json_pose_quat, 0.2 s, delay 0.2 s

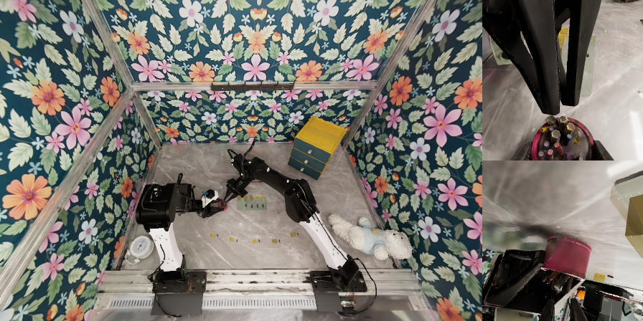R 329 135 62, -38 63 -68, -67 -69 -27, 12. L 317 167 28, 19 -92 -35, -98 -21 2, 45. Camera -113 62 906, 63 0 -78, 0 -100 -1
{"right": {"position": [0.329, 0.135, 0.062], "rotation": [0.261, -0.867, 0.293, 0.307], "gripper": 0.012}, "left": {"position": [0.317, 0.167, 0.028], "rotation": [0.362, 0.643, -0.513, 0.439], "gripper": 0.045}}

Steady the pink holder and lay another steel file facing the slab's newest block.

{"right": {"position": [0.325, 0.140, 0.054], "rotation": [0.251, -0.868, 0.298, 0.309], "gripper": 0.011}, "left": {"rotation": [0.363, 0.643, -0.512, 0.439], "gripper": 0.038}}
